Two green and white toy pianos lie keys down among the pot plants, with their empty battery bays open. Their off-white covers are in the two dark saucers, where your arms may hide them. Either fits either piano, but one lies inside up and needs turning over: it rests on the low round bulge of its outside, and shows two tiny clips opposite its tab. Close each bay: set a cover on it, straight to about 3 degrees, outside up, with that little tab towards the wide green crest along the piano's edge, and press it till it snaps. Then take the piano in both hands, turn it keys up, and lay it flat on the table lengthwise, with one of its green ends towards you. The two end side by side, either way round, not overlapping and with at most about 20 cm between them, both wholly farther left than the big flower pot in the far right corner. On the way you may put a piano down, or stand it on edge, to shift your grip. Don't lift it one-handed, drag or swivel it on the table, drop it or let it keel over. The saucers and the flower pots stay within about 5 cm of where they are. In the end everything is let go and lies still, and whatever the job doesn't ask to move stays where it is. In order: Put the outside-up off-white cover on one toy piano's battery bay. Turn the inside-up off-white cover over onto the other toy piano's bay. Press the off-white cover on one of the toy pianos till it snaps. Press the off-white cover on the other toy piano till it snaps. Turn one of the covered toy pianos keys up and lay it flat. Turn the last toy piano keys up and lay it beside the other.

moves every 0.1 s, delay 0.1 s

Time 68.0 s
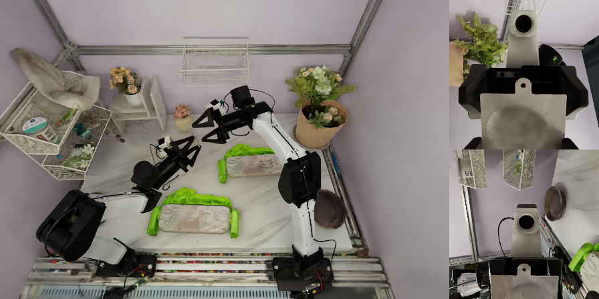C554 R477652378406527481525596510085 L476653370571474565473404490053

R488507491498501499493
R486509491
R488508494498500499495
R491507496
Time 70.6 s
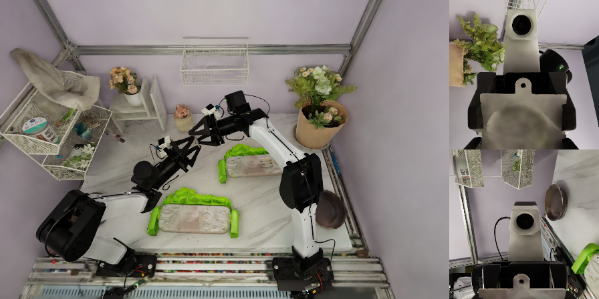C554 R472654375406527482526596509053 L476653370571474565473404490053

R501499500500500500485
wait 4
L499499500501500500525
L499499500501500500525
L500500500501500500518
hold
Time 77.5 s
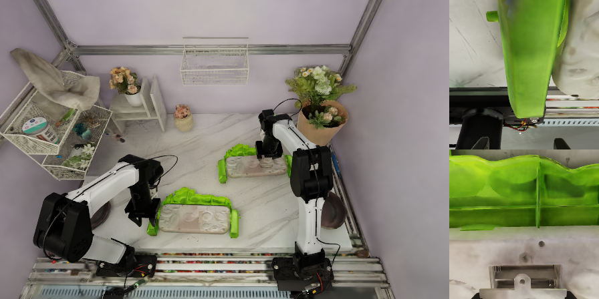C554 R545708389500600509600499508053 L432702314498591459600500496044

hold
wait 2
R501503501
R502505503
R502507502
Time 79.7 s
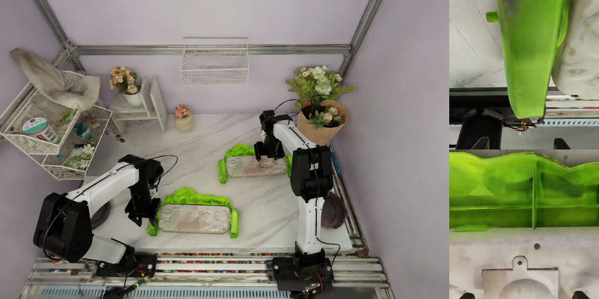C554 R546709389500600508600499509069 L432702314498591459600500496044

R498490505502500501500
R499498496500500501460
R500500489499500500460
R500501490499500500460
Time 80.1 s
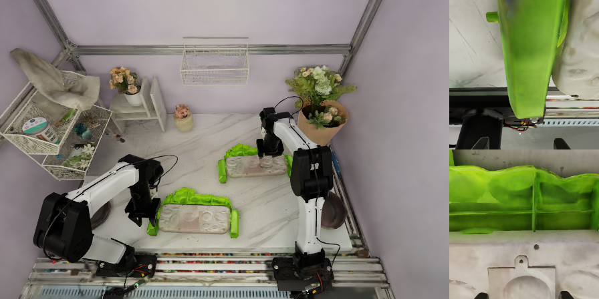C554 R545707390500600509600499509040 L432702314498591459600500496044

R499498494501500501470
R498493500503500501480
R498496500503500501500
R498499498
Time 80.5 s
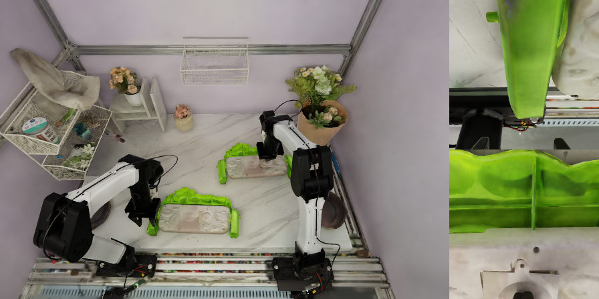C554 R546710388501600507600499509000 L432702314498591459600500496044

R499502495501500501500
R499505494
R499508493498500500500
R500512491496500500500
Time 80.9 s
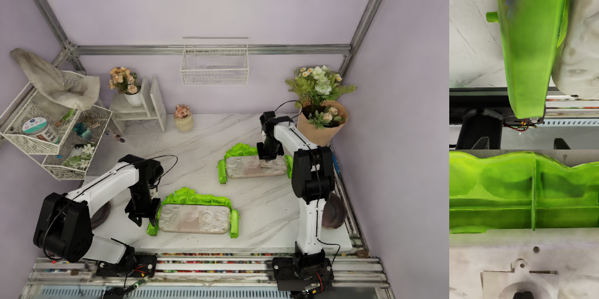C554 R546710388500600510600499509000 L432702314498591459600500496044

R500517488493500499500
R501525482490500499500
R503534475486500498500
R505547464480500497500
R507560453474500495500
R509570442468500494500
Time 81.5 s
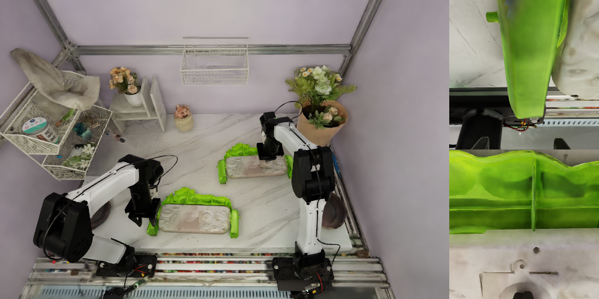C554 R546711388500600509600499509000 L432702314498591459600500496044

R511577434464500493500
R513585423458500492500
R516591410453500491500
R518597401449500490500
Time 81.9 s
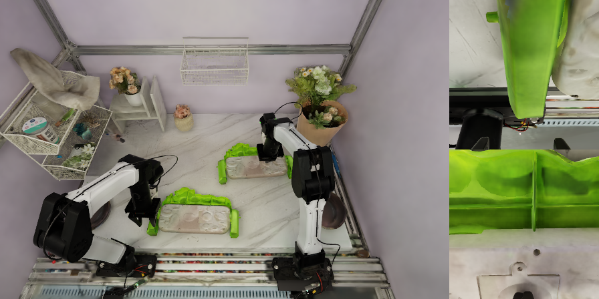C554 R546711388500600508600499509000 L432702314498591459600500496044

R519604391445500489500
R519603391445500490500
R519603391447500490500
R514579422463500493500
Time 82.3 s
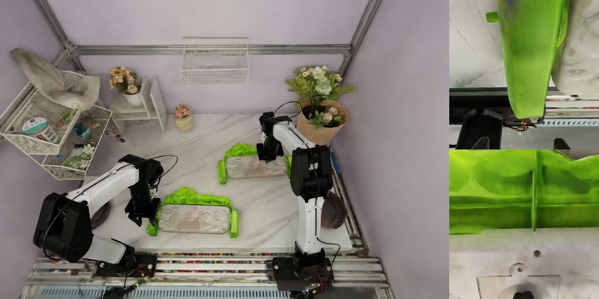C554 R546711388501600505600499509000 L432702315498591459600500496044

R507554453479500496500
R502525477492500499500
R498496501502500501500
R497494501501500501514
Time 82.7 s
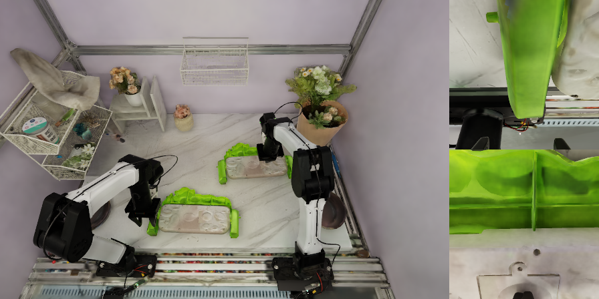C554 R546711388500600508600499509000 L432702315498591459600500496044

R498489501501500501510
R498481500500500501540
R497471501500500501532
R497473501500500501517
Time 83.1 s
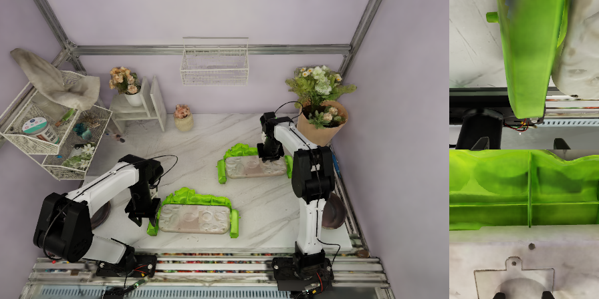C554 R546708388500600508600499508042 L432702315498591459600500496044

R497482499
R498493494
R498496494
R498495497
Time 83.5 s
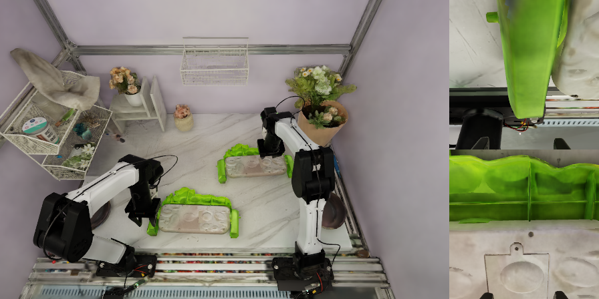C554 R546705388500600508600499508042 L432702315498591459600500496044

R498495498
R498495499
R498496500
R499497500
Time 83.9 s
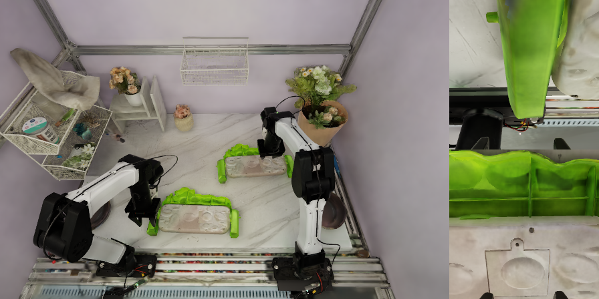C554 R546705388500600508600500508042 L432702315498591459600500496044

R500497501
R500498501
R500498501
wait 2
R499492496499500501500
R497484492497501502500
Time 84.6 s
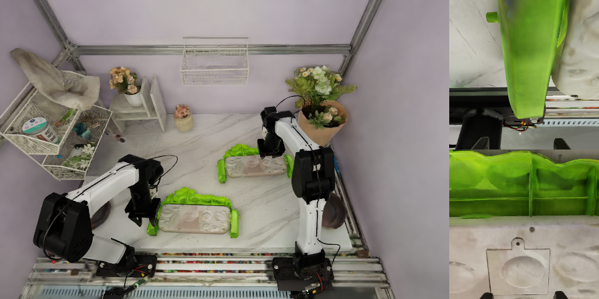C554 R546704388499600508600500508042 L432702315498591459600500496044

R490478479493503504500
R484476468490505506500
R476480450487506507500
R467479438486505507500 L500500501
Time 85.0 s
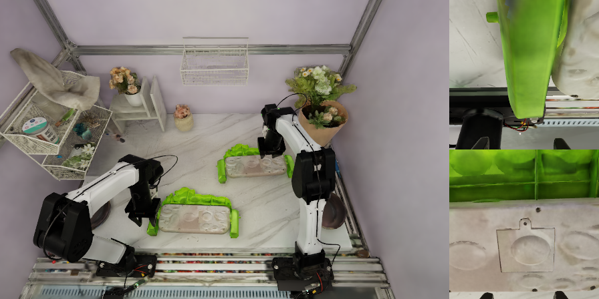C554 R544699384496600502600504505042 L432702315498591459600500496044

R461483427486504506500
R460489422484505504500
R462497421483506502500 L500501501
R463500423483507501500
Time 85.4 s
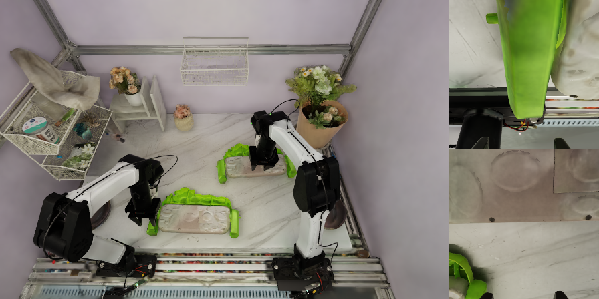C554 R532693364490599491600510502042 L432702315498591459600500496044

R464503424483508500500
R464504424483508499500 L500500502
R464507425484507498500
R465510426484507497500 L500500502499500500500
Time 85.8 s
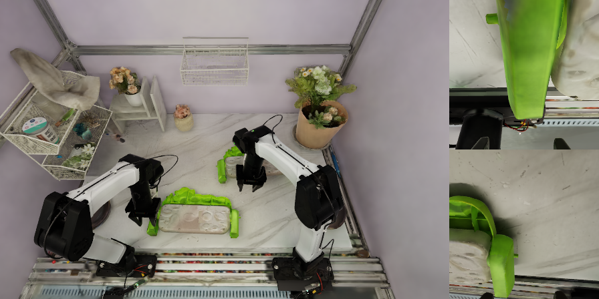C554 R517694338490596474600509497042 L432702315498591459600500496044

R469516430485504495500
R472522436487501494500 L500501501
R485525450490501494500 L500504499
R497527462491501493500 L499507497
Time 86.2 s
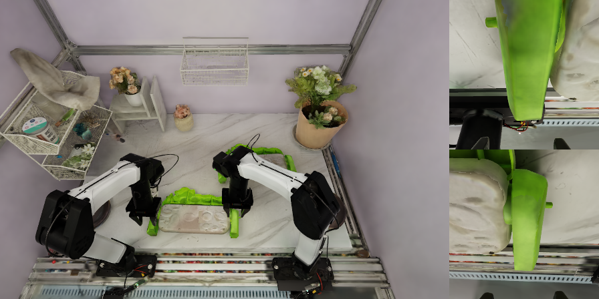C554 R508698319495593463600504498042 L432702315498591458600500496044

R504520479494502494500 L499507496
R504513489496502496500 L499506495
R503509495498501497500 L499505495
R503508494497501497500 L499504495
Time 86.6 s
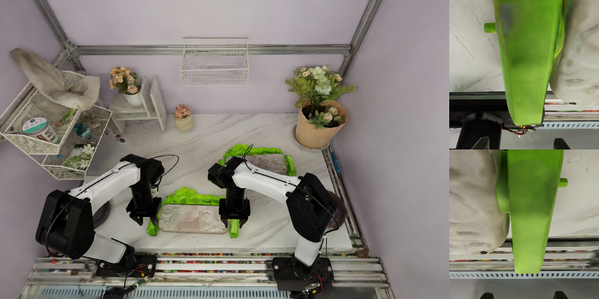C554 R507702313497591460600502497042 L432703316498591459600500496044

R505508493497500497500 L499504495
R505507493497500497500 L498503495
R504506494497500497500 L499502496
R502504496 L500501498
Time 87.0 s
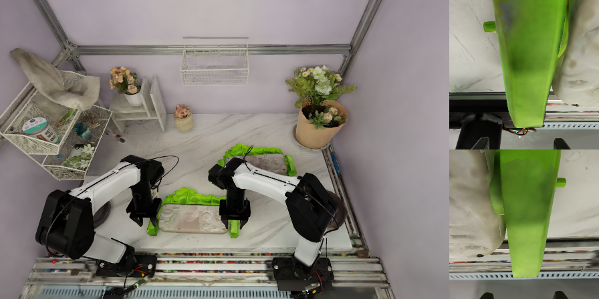C554 R508704312498591458600500496042 L432704315498591458600501496044

R501503497
R501501498
hold
hold
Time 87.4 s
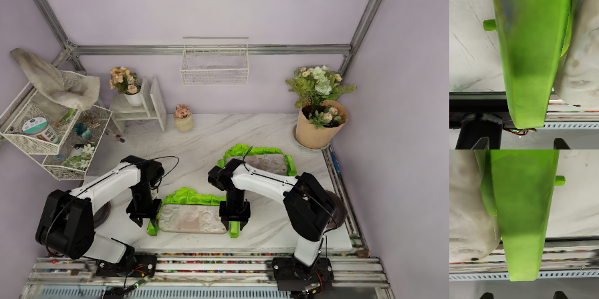C554 R508704312499590457600499496042 L432704315498591458600501496044

hold
R501505499 L501505500
R501511498 L502511500
R501516497 L502515500
R499517498 L502517501
R497517500 L502518501
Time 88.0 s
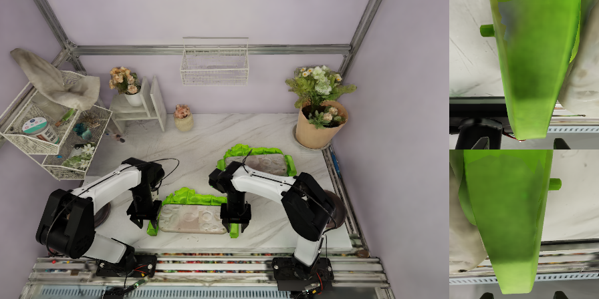C554 R510708310501590456600497496042 L432708314498590457600501496044

R496517501 L502519501
R496518501 L503519501
R496518501 L503519501
R496512502 L503513502
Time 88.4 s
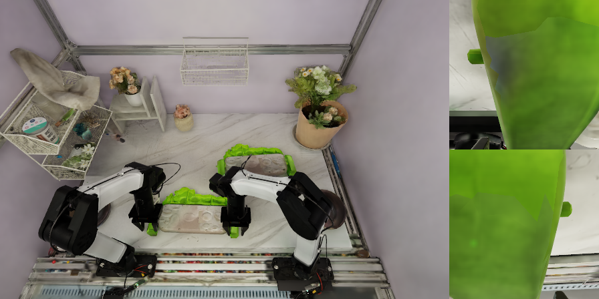C554 R510714309501590456600497496042 L431713313498590457600501496044

R496507503 L503508503
R496503504 L503504503
R496503504 L503504503
R496503504502500502466 L503504503501499500465
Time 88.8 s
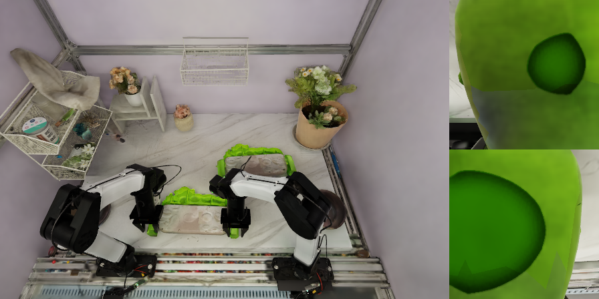C554 R510715309501590456600497496042 L431714313498590457600501496044

R496503504502500502466 L503504503501499500465
R501502503502499500477 L500503503501500501473
R501502503502499500477 L500503503501500501473
R501502503502499500477 L500503503501500501473
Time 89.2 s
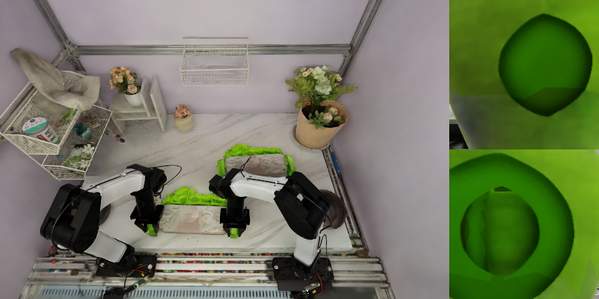C554 R509715309499590456600499496032 L432714313499590457600499497036

R500502502 L500503503
R500502502 L500503503
R500502502 L500503503
R500502502 L500503503
R500502502 L500503503
R501501502 L500503503
R501501502 L500503503
R500501502 L500503503
R500501502 L500503503
R500501502 L500503503
R500501502 L500503503
R500501502 L500503503
R500501502 L500503503
R502492503502501498490 L499492501500498501490
R504484503502502497490 L498482499499497502490
R504480508510503497490 L502479503506495502490
R504477513517504497490 L505476508513492503490
R509477512526504496490 L509476506522491503490
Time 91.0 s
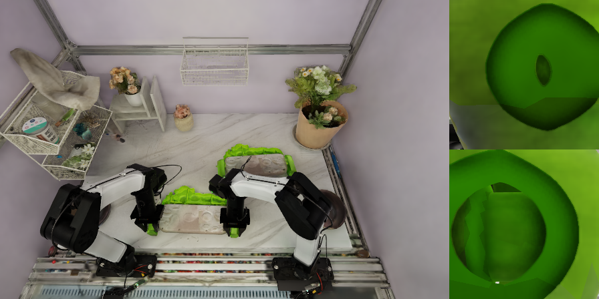C554 R509714311499592461600499496032 L433713314499592461600499497036

R513480506531505496490 L511479502528490503490
R514485504534505496490 L512485501532490503490
R514488506535505497490 L511490503534488502490
R514491512536505497490 L511492512536488501490
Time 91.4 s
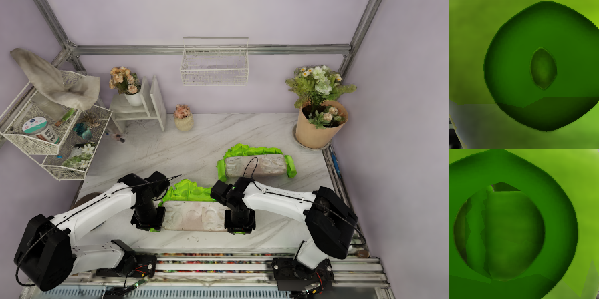C554 R514710309500599489600499497032 L438709312500599489600500498036

R514491517538505498490 L512492518539488500490
R513491521539505499490 L513491523540488499490
R513489524540505500490 L514490526541489497490
R510488528541504501490 L516489529542490495490
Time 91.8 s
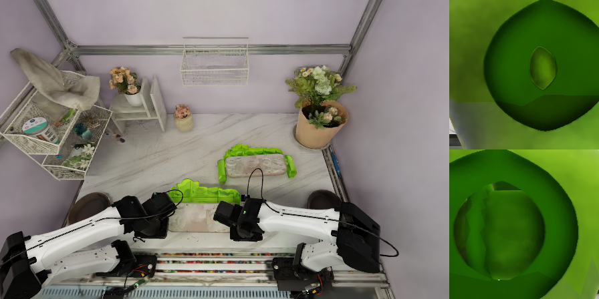C554 R519711310501598521600500498032 L442709312500598521600500499036

R508487530541503501490 L518488531543491493490
R505487533542502503490 L520487532543492492490
R501485535542501505490 L523485534543494491490
R499485536541499504490 L527483535542496489490
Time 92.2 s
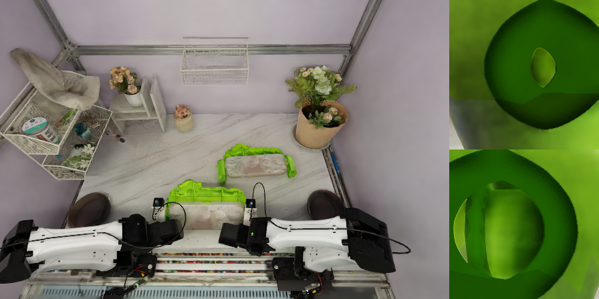C554 R522712314501587550600499498032 L446712315501587550600500500036

R496483537540496504490 L530482535542498488490
R494484539538494502490 L525485536539500493490
R492487538535493500490 L521488535537502496490
R489490537529495503490 L513490534530500495490
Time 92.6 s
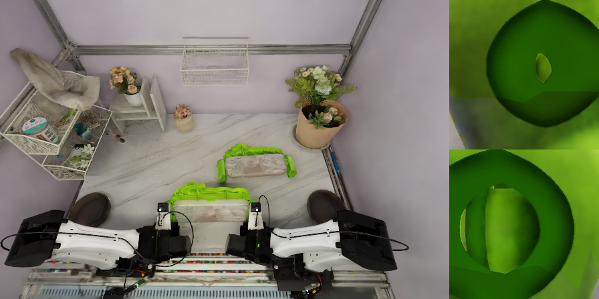C554 R526715325500562578600499500032 L450715324500563578600498501036

R488491537524498506490 L507492533525498495490
R489495528517499506490 L505494525518499496490
R491500519511499505490 L504498518514499496490
R492504510507499504490 L503502511510499497490
